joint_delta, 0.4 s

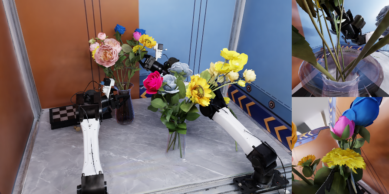R joints 22 160 146 49 -35 54, 610 37 335, 41 78 48, 87 -17 -46, 24. L joints -3 150 97 81 72 -28, 546 119 161, 23 -96 14, -97 -23 1, 69. Camera -512 271 721, 85 -21 -48, -24 -97 0

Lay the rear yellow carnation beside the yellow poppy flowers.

R501484475501507534476 L500499493484506515486
